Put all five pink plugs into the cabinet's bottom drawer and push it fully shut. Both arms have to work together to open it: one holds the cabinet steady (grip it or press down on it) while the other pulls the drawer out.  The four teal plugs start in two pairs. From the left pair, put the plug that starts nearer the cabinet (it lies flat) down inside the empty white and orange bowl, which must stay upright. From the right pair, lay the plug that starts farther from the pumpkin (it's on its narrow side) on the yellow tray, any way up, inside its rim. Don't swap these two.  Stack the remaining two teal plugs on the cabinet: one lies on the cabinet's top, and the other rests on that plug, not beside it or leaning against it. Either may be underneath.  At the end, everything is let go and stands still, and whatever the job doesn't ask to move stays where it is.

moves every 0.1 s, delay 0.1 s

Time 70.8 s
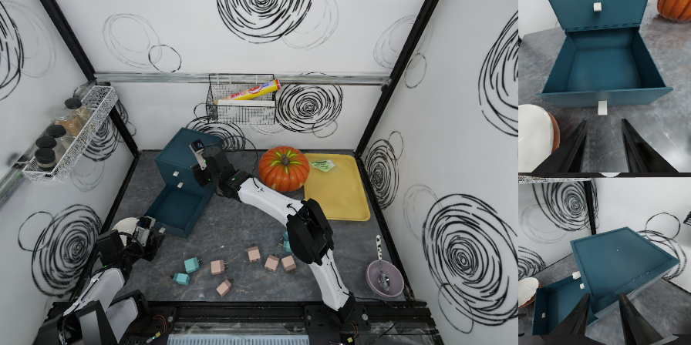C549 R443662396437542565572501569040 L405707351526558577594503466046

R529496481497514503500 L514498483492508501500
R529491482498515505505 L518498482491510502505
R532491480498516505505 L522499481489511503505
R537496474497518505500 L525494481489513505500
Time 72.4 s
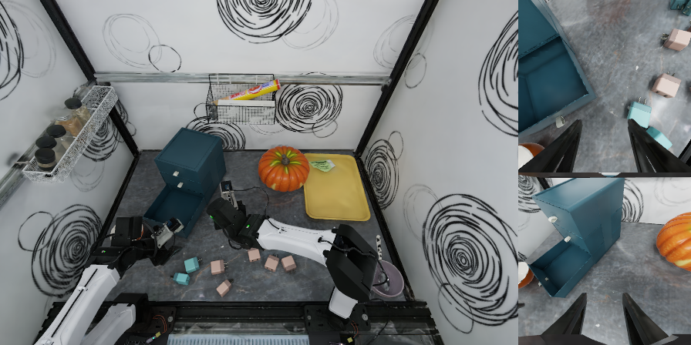C549 R469677363467557576594513531049 L428695339540578548566512426062

R535507478497515502500 L506501486494504508500
R537507479497516502505 L503503488495502507500
R540509478497518503505 L502506488495501508500
R544513471496519502500 L506506486495503508500
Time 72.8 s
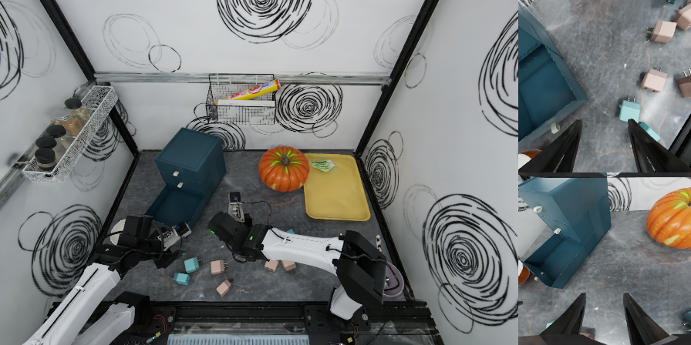C549 R475681354474560575597517520052 L433694335540581543557515419062

R538509478498516501500 L503505489495501507500
R539509479498516502500 L501504491496500507500
R542511478498517502500 L501505492496501507500
R545513473498518502500 L504505490496502507500
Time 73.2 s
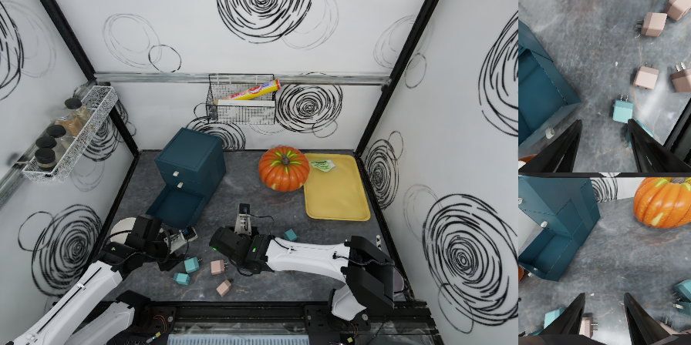C549 R482685346480564574598520508054 L437695333538584539551516415062

R546514471498519502506 L502507491496501507500
R548514471498519502506 L501509492496500507500
R546512476499518502500 L499509493496499507500
R547512476499518502500 L499510494496499507500
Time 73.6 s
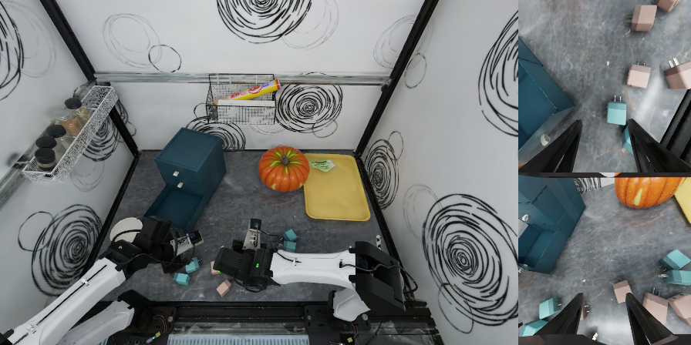C549 R489690335487568572597524495059 L440697331536587534544516412062

R546512478500518501500 L498509495497499506500
R543511480501517500500 L498508496497499506500
R540512485502515499500 L497506498498498505500
R536510490503513498500 L496506499498498504500
